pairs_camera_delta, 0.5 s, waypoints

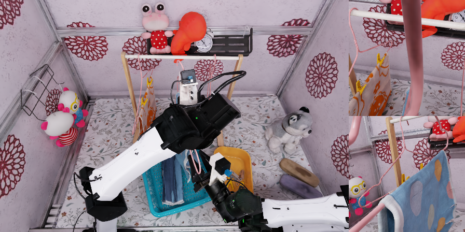R 68 126 628, -48 -77 42, 85 -30 43, 37. L 25 -57 598, -18 -58 80, 98 -16 11, 5. Camera 886, -1 -64 -77

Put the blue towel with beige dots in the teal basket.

R: position x=-9 y=+5 z=+47 rotation rx=-0.1 ry=-0.3 rz=-0.6 grip=+1 | L: position x=+0 y=+0 z=+0 rotation rx=+0.1 ry=-0.1 rz=+0.0 grip=-5
